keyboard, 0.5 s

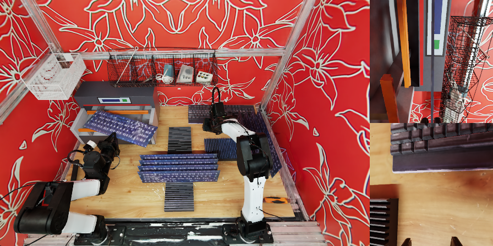R 111 794 637, -28 80 53, 95 33 2, 36. L -348 683 504, 5 -3 100, -3 -100 -3, 2. Camera 873, -1 76 64, 100 2 0

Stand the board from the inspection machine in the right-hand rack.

R> a11 r46 s39 k2 q3 j16 L> d46 r37 s25 i3 e17 j1 x2
